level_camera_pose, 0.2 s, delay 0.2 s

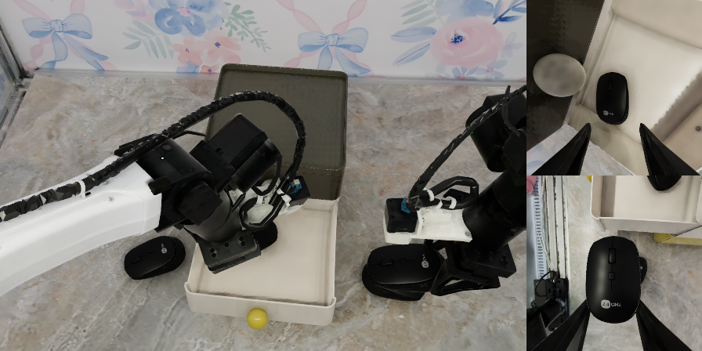R 214 600 319, -36 93 -5, 3 6 100, 57. L -46 630 389, 15 93 35, 34 28 -90, 63. Camera 778, -1 79 61, 100 1 0
R553650330464593495503506600057 L488657347515593535534528410063

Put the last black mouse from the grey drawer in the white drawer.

R543650331464593495502506600052 L482648341523589539544526414048
